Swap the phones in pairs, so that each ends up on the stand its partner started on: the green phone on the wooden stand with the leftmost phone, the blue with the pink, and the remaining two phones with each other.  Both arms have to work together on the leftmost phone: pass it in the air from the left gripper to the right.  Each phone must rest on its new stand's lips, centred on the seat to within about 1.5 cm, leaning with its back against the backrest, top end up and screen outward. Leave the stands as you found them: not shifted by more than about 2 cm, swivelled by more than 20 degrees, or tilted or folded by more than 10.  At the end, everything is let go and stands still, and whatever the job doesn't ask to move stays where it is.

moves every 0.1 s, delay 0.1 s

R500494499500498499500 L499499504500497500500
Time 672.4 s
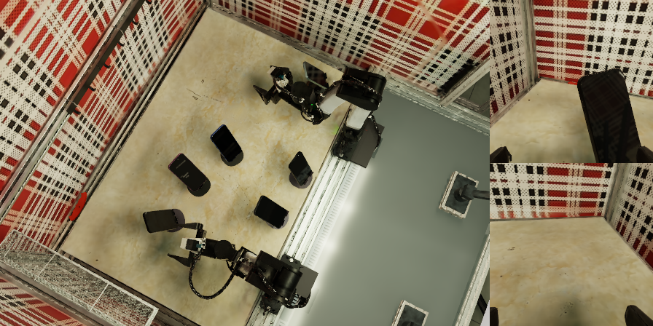C576 R517861428426520564564493576094 L442851278402505520520495598094

R500489499499497498500 L498499507500494499500
R501482496498494495500 L496498510499486499500
R501477494498491493500 L493498509499479498500
R502479490496487488500 L492501509498472498500
R505487486493485484500 L493504507498468498500
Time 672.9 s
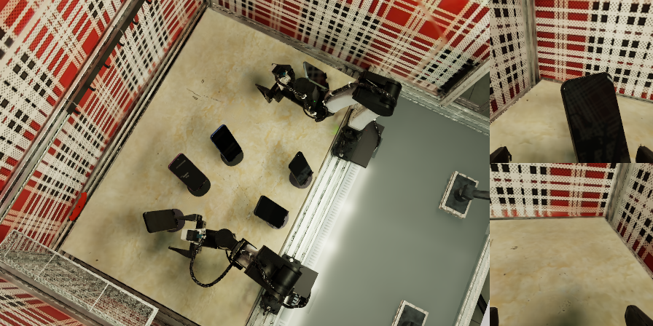C576 R519856428424523561561491579094 L442849285401505512512495599094

R511490482492483482500 L492508507498467500500
R515491480491482482500 L492510507498468501500
R521489480491481483500 L490512505498471502500
R525486480491480484500 L490510504499474504500
R531485481491479485500 L498512505499479504500
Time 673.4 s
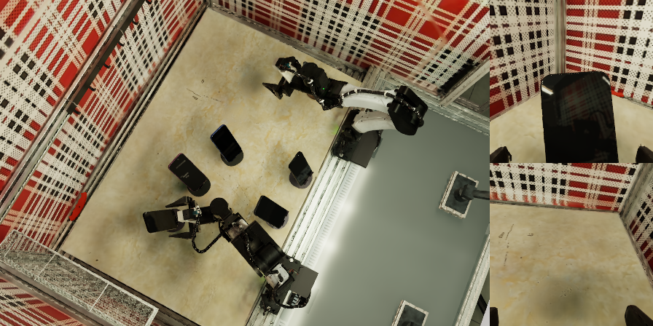C576 R525845425420540545545489589094 L437853294403503478477498597094

R535485480491478486500 L506515508499483504500
R526493480492481489500 L509511505499488502500
R527494478493481491500 L500509501499493501500
R530494478493480491500 L491508497498496501500
R526489483495483494500 L489509498
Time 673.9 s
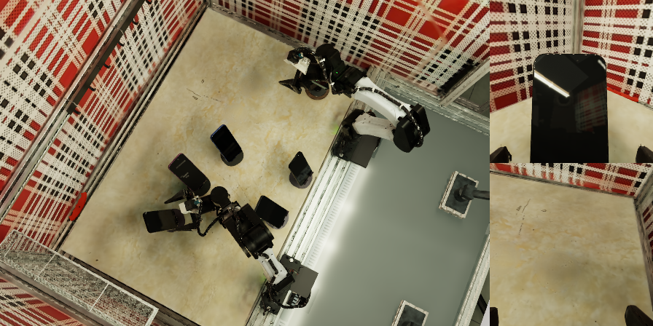C576 R537841424421553531531492595094 L438857298406500466466497594094

R528485485497482496500 L486512496497499499500
R530489482497480496500 L484509494497499498500
R535495486497482495500 L484506495
R534499486498482495500 L486508496498500498500
R529506482498480495500 L491511499496501497500
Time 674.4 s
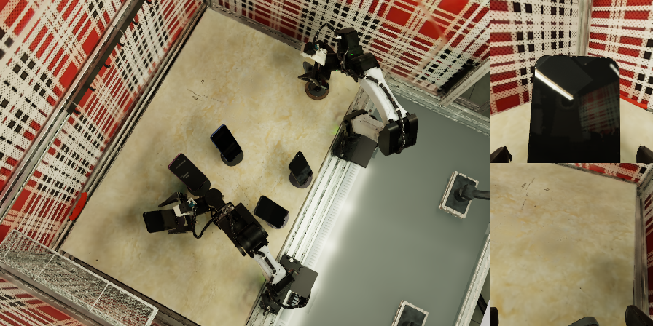C576 R552837428423560523522491597094 L433859295407499463463496593094

R527509483498480496500 L494511502496501497500
R527514485499481496500 L496509503496501497500
R527516486500482497500 L496508502497501498500
R525520487499483497500 L497508502497501498500
R524521489499484498500 L497508502497501498500
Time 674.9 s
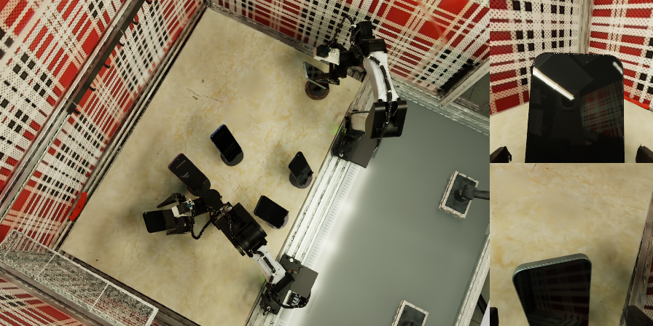C576 R567847428428569509504491600094 L432860295407499463463496593094

R519518491497488499500 L497506501497501498500
R516515492496492500500 L498503500
R508508490495494500500 L498501500498501499460
R503502488495496501500 L499501500499500499460
R499499487494497501500 L500500501499500499460
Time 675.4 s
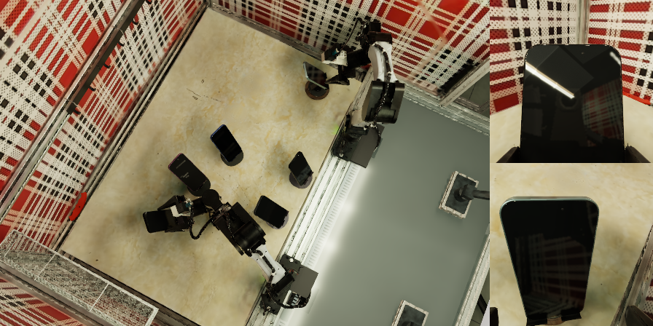C576 R574853430429571504495489599094 L431861295407500464464499593073

R498497487494499502500 L500500501500500500460
R497497487493499502500 L501500500500500500460
R497497487493500502500 L501500500500500500460
R497497488493500502500 L500495500501500501490
R498497490494500502500 L499490500503500502490
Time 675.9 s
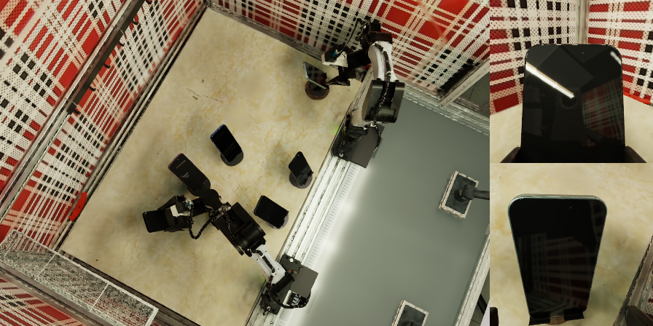C576 R574853429429571502494490599094 L431861295407500464464499593071

R498498493496500502500 L497479500502500502490
R498498496 L496469499
R499498500 L498455499500503502490
R499498501 L501442498500505503490
R499498502 L503445498501505504490
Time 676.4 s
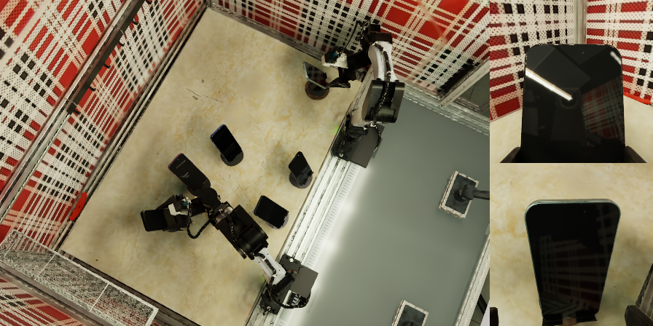C576 R573853426429570499493495600094 L430854295406500465466503594071

R499498502 L515453497497509504490
R499499502 L525463496492513503490
R499499502 L527471496491513503490
R500499502 L530463501492512504490
L534458508493513504490
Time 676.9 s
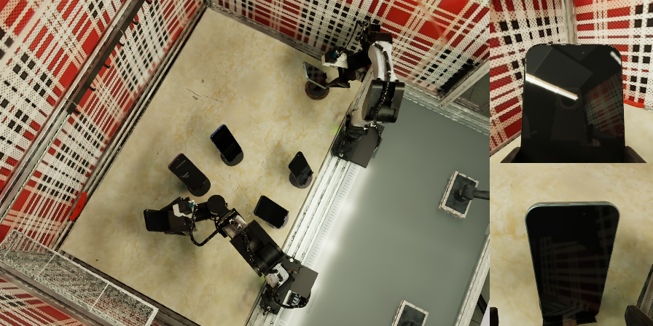C576 R573853426428570499494495600094 L437844292403498476476515596071

L536459508494512504490
L536461510494511504490
L535466512494510503490
L536470514493510502490
L537473518494510502490
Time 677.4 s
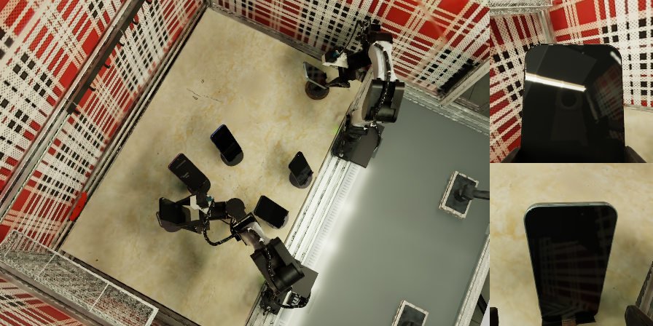C576 R573852426428570499494495600094 L449833297400495492491524597071

L536476520494508503490
L534481522495507502490
L534487522494507502490
L535487521496507502490
L535485521498508502490
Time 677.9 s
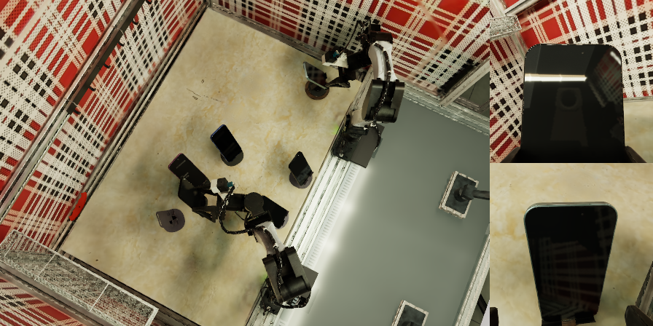C576 R573852427428570499494495600094 L465830310401495510507539592071

L536487519499508502490
L537488518498508501490
L538489517498509501490
L538490517498509500490
L538490516498509500490
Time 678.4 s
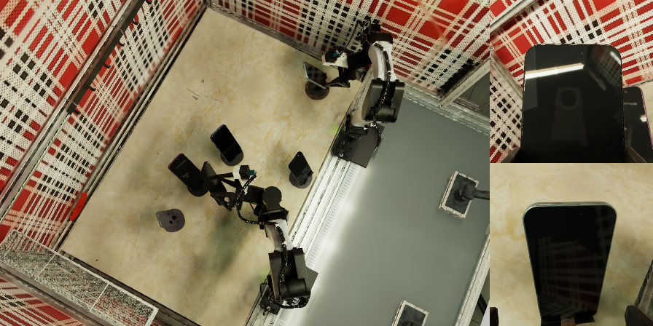C576 R573852427428570499494494600094 L481831321404498526522550584071

L537491516499509500490
L525488509502505500490
L521486508503504499490
L519486508503503499490
L521486509504504499490
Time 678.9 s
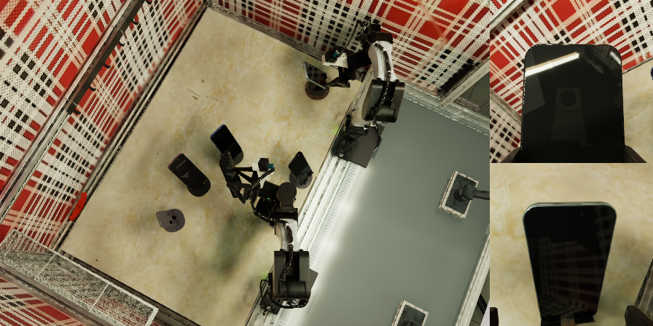C576 R573852427428570499494494600094 L492834328408501538531559575071

L521486508505504499490
L514486505506502499490
L511485503507501498490
L509485502508500498490
L509485502508500498490
